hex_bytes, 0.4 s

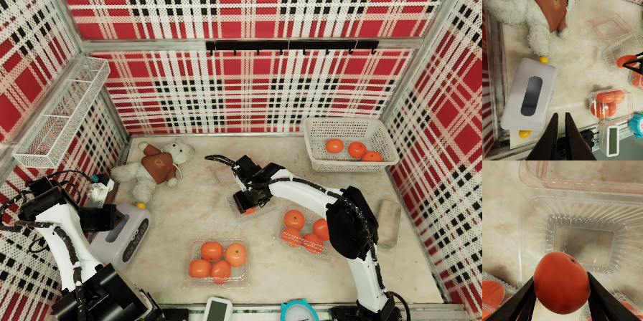R 20 814 471, -20 96 22, 87 8 48, 64. L -349 680 347, 27 86 44, 96 -27 -6, 12. Camera 890, 0 77 64, 100 0 0

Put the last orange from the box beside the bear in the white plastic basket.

8CAA766A96F07D88968FB800800800800800800E05
